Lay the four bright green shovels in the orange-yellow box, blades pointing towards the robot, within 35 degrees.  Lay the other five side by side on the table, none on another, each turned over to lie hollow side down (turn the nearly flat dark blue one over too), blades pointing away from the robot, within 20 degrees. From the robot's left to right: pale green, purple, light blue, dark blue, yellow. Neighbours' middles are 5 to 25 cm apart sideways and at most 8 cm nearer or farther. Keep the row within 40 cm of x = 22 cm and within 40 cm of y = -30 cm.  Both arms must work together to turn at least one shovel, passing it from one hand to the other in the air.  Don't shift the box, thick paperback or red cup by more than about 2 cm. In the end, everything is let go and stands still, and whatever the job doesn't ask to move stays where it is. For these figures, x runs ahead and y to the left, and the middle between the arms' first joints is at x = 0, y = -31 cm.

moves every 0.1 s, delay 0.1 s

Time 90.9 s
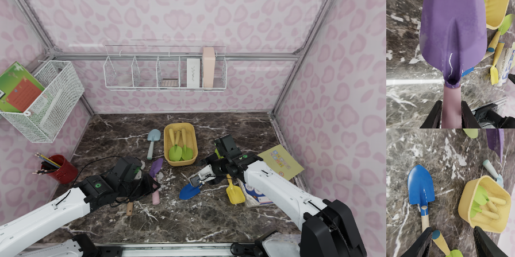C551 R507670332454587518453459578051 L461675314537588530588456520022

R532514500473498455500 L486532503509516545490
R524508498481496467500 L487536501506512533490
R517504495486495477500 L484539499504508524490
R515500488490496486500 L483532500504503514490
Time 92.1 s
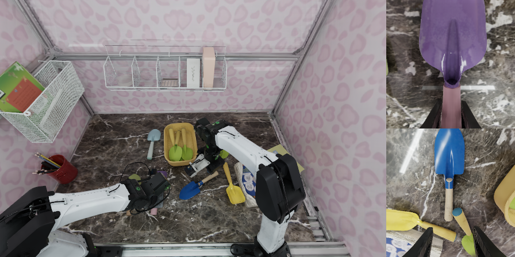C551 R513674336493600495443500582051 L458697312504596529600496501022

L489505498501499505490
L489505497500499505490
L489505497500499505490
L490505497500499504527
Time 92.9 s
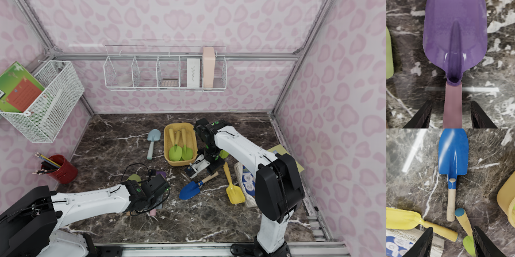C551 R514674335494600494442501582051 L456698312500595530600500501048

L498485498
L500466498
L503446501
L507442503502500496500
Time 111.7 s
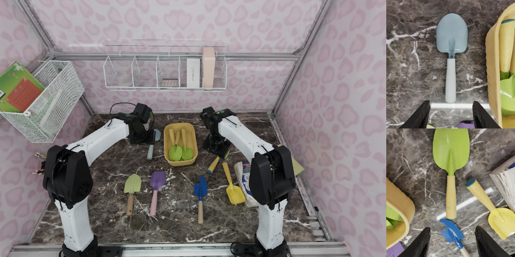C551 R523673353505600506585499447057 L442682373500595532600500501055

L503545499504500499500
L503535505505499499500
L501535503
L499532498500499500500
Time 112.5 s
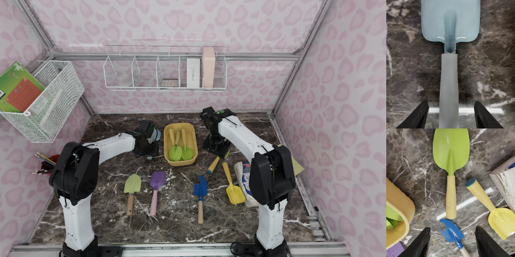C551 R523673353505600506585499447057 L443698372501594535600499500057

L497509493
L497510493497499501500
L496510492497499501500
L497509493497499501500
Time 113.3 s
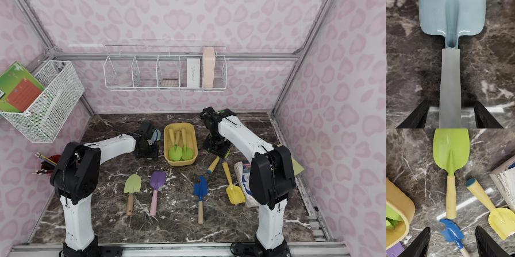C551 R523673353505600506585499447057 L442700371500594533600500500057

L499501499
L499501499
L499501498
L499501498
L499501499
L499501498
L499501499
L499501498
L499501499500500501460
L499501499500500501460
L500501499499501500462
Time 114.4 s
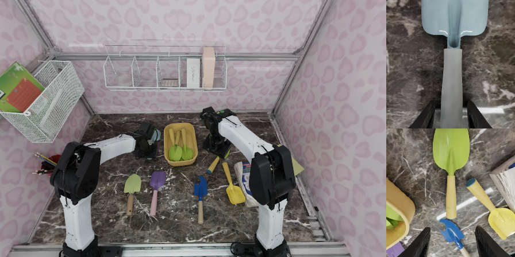C551 R523673353505600506585499447057 L442700371499594534600501501032

L502501499499501499477
L502501498499501499477
L502501499499501499477
L501492499
L501484499
L502461497
L504436497500500499490
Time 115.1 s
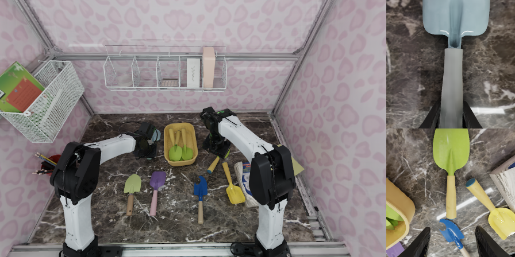C551 R523673353505600506585499447057 L442700370499595532600501501024

L509417480499493499490
L516403467500486499490
L528414447502485498490
L533433434502485499490
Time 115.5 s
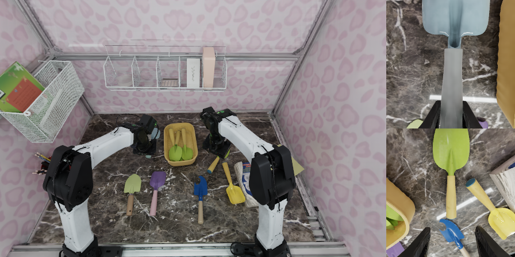C551 R523673353505600506585499447057 L446683363498597526600500506024

L532460423501489501490
L530478420500491503490
L531486423502494502490
L535484429505496500490
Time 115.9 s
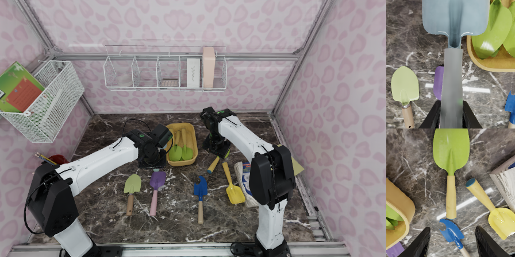C551 R523673353505600506585499447057 L461674337496598522600502509024

L540487435509498497490
L544492438511499495490
L535508444510500497490
L529519453508500498490
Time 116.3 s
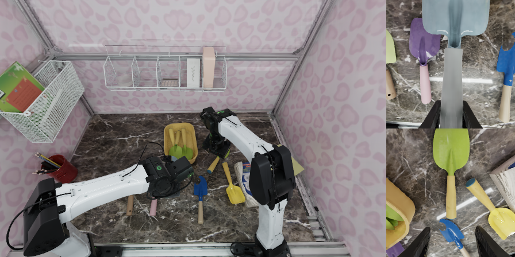C551 R523673353505600506585499447057 L475676310496597522600504501024

L516519472507498499490
L510516488507497499490
L506507502507496499490
L505498507507497498490
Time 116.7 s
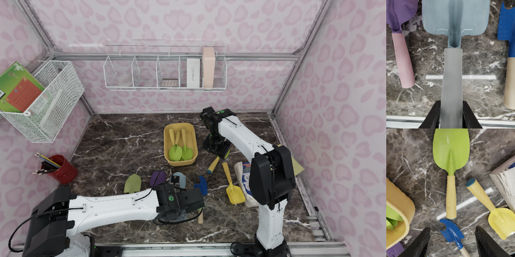C551 R523673353505600506585499447057 L480685297494597523600506499024

L505493509507497497490
L504491509507498497490
L504492508506499498490
L503492508506499498490
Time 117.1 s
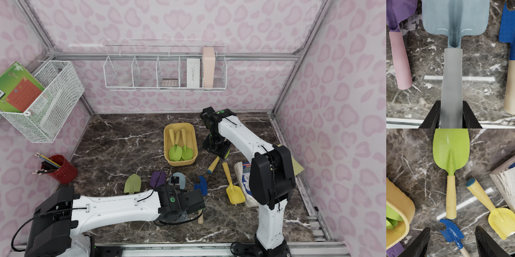C551 R523673353505600506585499447057 L480685298495597524600505501024

L503492506505499498490
L503493505504500498490
L503493503502500498490
L502494502
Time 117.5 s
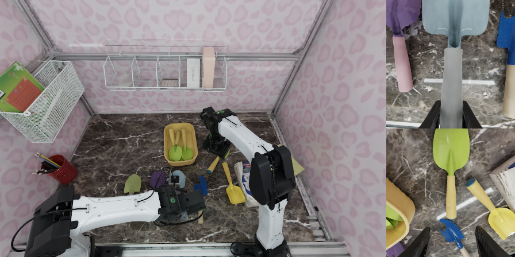C551 R523673353505600506585499447057 L480685299494596528600506502024

L502494501
L502495501
L502495501
L502497501
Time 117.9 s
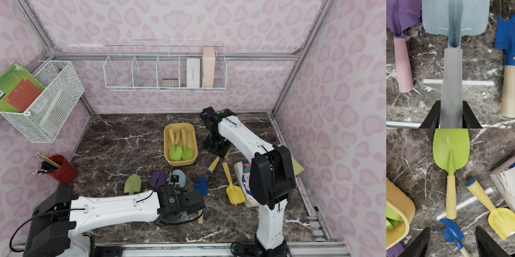C551 R523673353505600506585499447057 L481684299495596528600505502024

L502498500
hold
hold
hold
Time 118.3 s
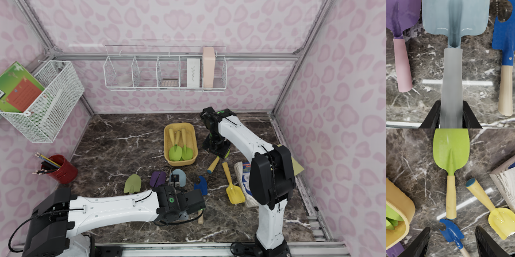C551 R523673353505600506585499447057 L481683299496596529600504502024

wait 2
R498506498
R497513496
R492530493502500501500 L499507500499499500490
R489544491503500502500 L499513501499499499490
R490546495504501502500 L500525501499499498490
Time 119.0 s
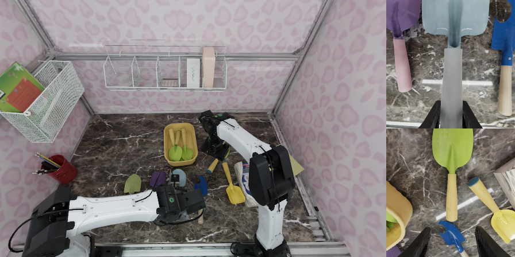C551 R522679350505600505586498448057 L481683299496596529600504502024

R491540504506501503500 L500538501499499498490
R493532510506502503500 L499540501
R497531507503502502500 L501538501
R500529502 L500532500
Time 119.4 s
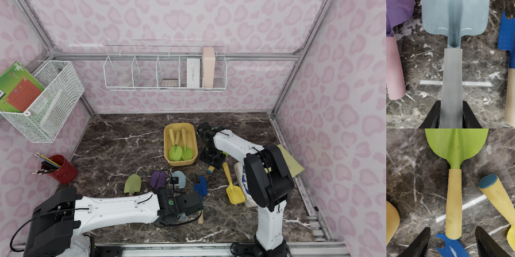C551 R520690349504600508586501449057 L481689300498596529600501502024

R503531496497502499500 L497528498498500502490
R504526494496502498500 L495523498497500503490
R503520495496502498500 L495519498497500503490
R503515495497501499500 L494517497497500503490
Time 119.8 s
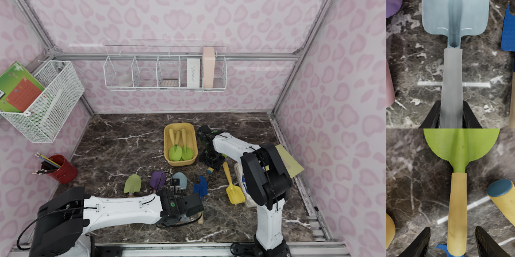C551 R520695350503600509586502448057 L482694300499596529600500503024

R503513495497501499500 L494516497498500503490
R503513494497501499500 L493516497498500503490
R504513494497501498500 L493516497498500504490
R503511494497501498500 L493514497498500504490
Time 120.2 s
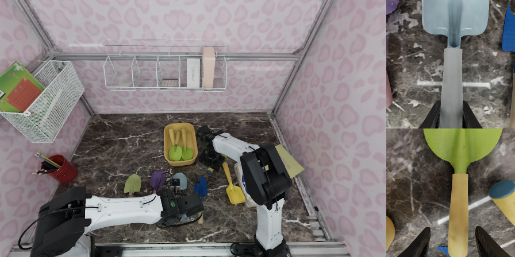C551 R520696350503600509586502448057 L482695300499596529600500503024

R502508496 L496508498
R501503499 L498503499
hold
hold
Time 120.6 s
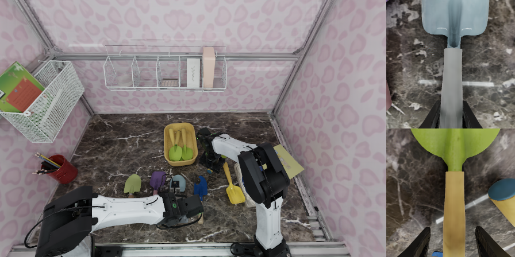C551 R520699349505600507585500447057 L481698299496596527600503503024

hold
R500500500500500500460 L499499500500500500525
R500500500500500500460 L499499500500500500525
R500500500500500500461 L500499500500500500522
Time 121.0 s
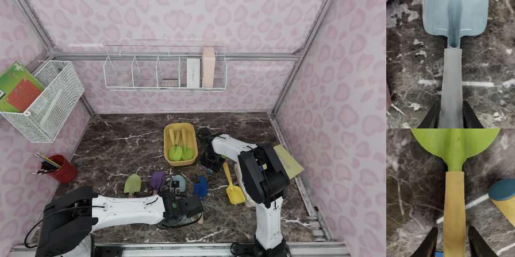C551 R520699349505600507585500447024 L481698299496596527600503503047

R501500500500500500476
R501500500500500500476
R500500500500500500476
R500492500 L501493500
R500484500 L501486500
R499465500502497503490 L501467500
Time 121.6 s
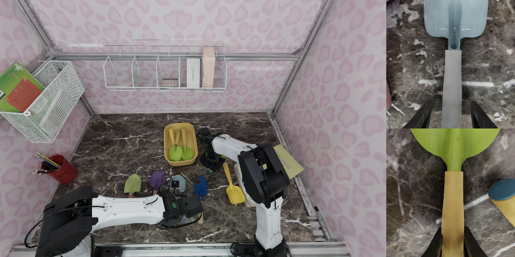C551 R520698348505600507585499447024 L480698299496596527600503503048

R497446502505493506490 L501447500
R488436510517480516490 L483433504498504499500
R479433518529467524490 L461430507496507501500
R475441520538458526490 L435442511493507504500
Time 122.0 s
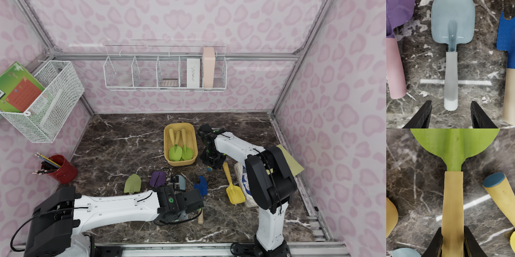C551 R519689348497599512589508455024 L479685301498596527600501502048

R473451524544453524490 L424453513492507506500
R471458526549453520490 L424461514493503504500
R471456527553455517490 L426466514494501503500
R472451526557458513490 L436469513496498501500
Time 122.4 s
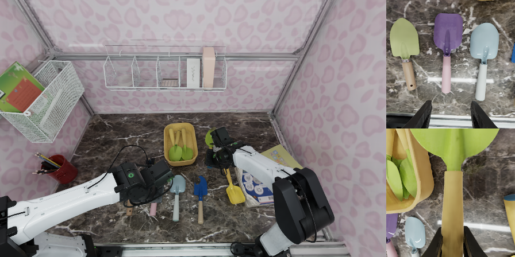C551 R516682348468588535594534499024 L457668309498597524600501504048

R473445526561460511490 L446471513498496499500
R475441525564462508490 L466477509499496497500
R476440522566464506490 L482479507501497495500
R478438519568466503490 L503484504499496490500
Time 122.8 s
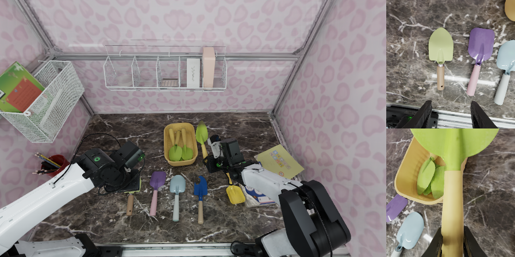C551 R512679350446566552583532545024 L439662314495598521599502514048

R478436516570468501490 L516487504498495485500
R479438513572470499490 L531486511495489478500
R481443509572473497490 L541485518493484472500
R485451506565477496490 L553483530489479465507
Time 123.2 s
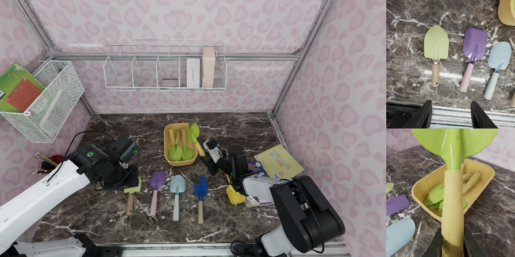C551 R508674353429536560565500576024 L442659315506598516598491520048

R487455504560481496490 L560481537487477461507
R491461503547486497490 L566477542484477457508
R494468501536490498490 L570475544482478454505
R497471500525493500490 L573472544478481452507
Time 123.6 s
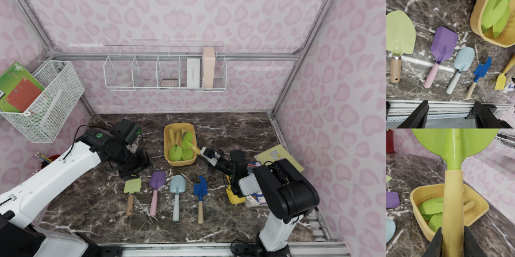C551 R504671355420515558550464578024 L456657327534594507583466545057

R498474500518495501490 L574470543476484451505
R499478500514497501490 L572470542473489453507
R499480500511497501490 L569469541472493455505
R500483501510498501490 L559473537476497462505
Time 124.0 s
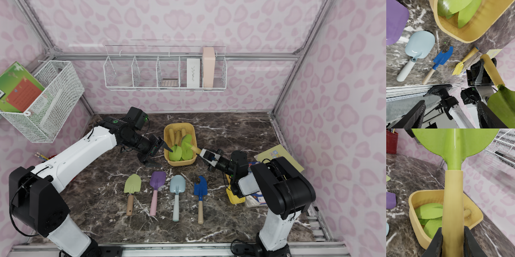C551 R504668355418509557548455576024 L474655340569573495555452569065

R500484501508498501490 L549477532481500469500
R500486501507499501490 L535479522487501477500
R500489501505499501490 L525481517492502483500
R500491501504499501490 L516482508495502488500
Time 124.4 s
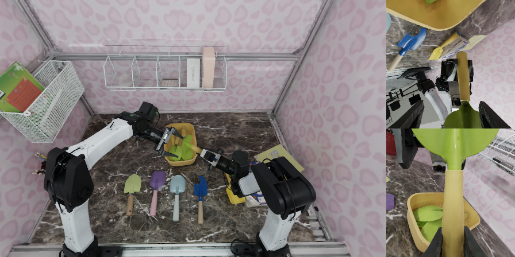C551 R504665355417506556546451574024 L488653351585550485540455580069

R500493502 L511484505498502491500
R500496502 L508487502499501493500
R500498501 L507489502499501494500
L506490502500501495500
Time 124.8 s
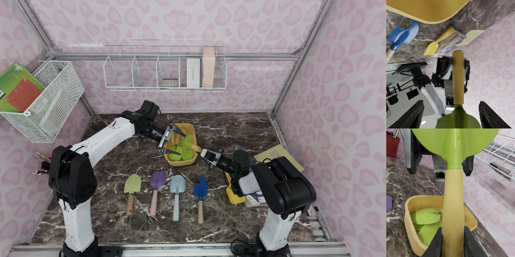C551 R504664355417504555546449573024 L489652352587547484539455580069

L506491501500502495500
L505492501500501496500
L504494501500501497500
L502498500
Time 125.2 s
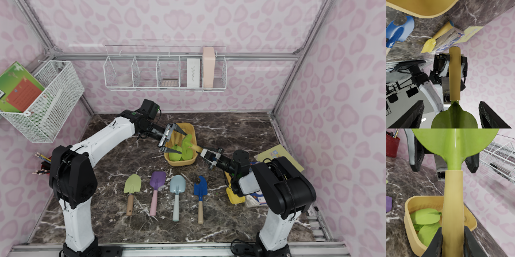C551 R504664355417504555546449573024 L490650352588544484538454580069

hold
hold
hold
hold
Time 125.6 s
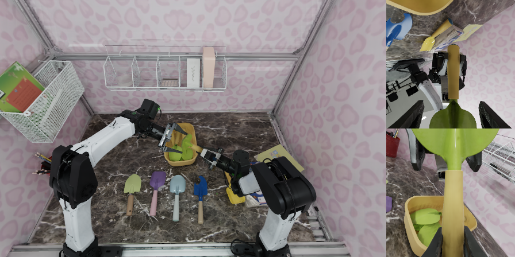C551 R504664355417504555546449573024 L490649352589543483537454580069

hold
L507504500
L515507499500502501500
L525511499
L532514499501502501500
L530514497
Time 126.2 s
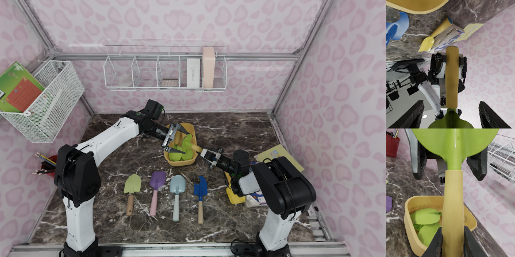C551 R504664355417504555546449573024 L495651352589542481539454580069

L524513497
L513510500
L505510502500497502500
L500508502500498502500
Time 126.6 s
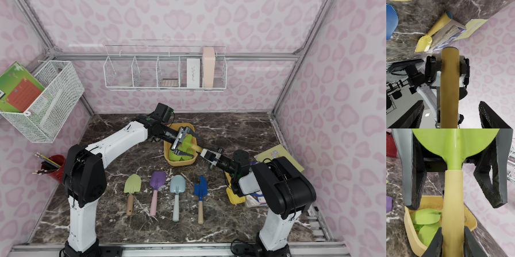C551 R504664355417504555546449573024 L503653350589541480540453579069

L499508502500498503500
L498508501500498503460
L498508501500498503460
R498500498 L498507501500499502460
